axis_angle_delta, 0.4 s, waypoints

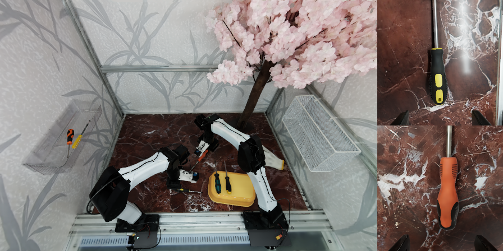R 378 -58 73, -1 -2 -100, 66 75 -2, 65. L 161 114 82, -15 -16 -98, -98 12 13, 60. Camera -121 63 886, 64 -1 -77, -2 -100 0

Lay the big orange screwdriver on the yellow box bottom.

right position: 1.0 1.3 -1.4; rotation: 0.50 -0.73 0.47 3.0
left position: 0.0 0.0 0.0; gripper: 6.0
